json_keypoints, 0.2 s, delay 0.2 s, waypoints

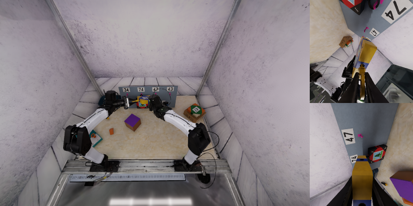R 423 -41 274, 86 24 -45, -47 7 -88, 30. L 408 93 290, 41 -88 -25, 70 13 70, 12. Camera -142 -67 893, 66 0 -75, 0 -100 0
{"right": {"points": [319.8, -68.8, 327.7, 435.3, -42.3, 296.2, 411.7, -38.7, 252.3]}, "left": {"points": [358.0, 198.3, 319.9, 418.7, 95.3, 301.4, 396.6, 91.1, 279.3]}}

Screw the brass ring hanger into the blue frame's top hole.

{"right": {"points": [319.6, -68.4, 327.5, 428.2, -41.4, 282.9, 418.7, -39.7, 265.3]}, "left": {"points": [360.6, 192.4, 324.4, 417.9, 89.0, 301.6, 404.0, 86.4, 287.4]}}
